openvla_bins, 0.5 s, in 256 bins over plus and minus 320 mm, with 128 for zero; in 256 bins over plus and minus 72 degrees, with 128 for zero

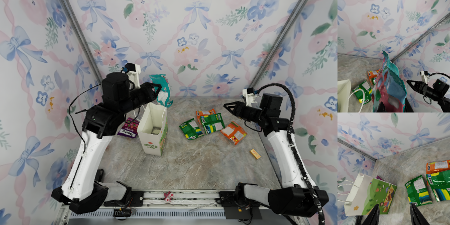R 301 -27 726, -60 -30 75, 70 26 66, 43. L -46 -97 560, 61 -45 65, 66 -16 -73, 21. Camera 887, 1 -62 -78

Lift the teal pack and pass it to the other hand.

103 113 79 105 77 145 124 139 131 130 92 166 124 50
